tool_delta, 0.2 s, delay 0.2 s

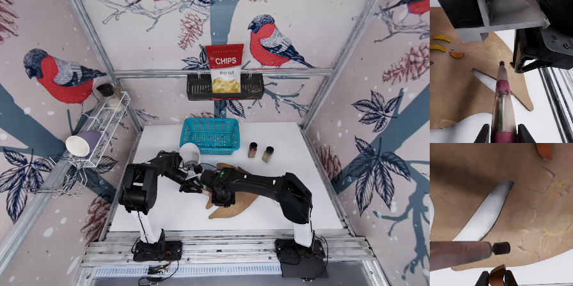R 35 825 301, 0 100 -2, 100 0 -5, 12. L -73 788 360, 81 52 -28, -11 -33 -94, 24. Camera 891, 0 77 63, 100 0 0

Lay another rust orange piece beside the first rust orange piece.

R498491504499500496488 L500500500500500500476
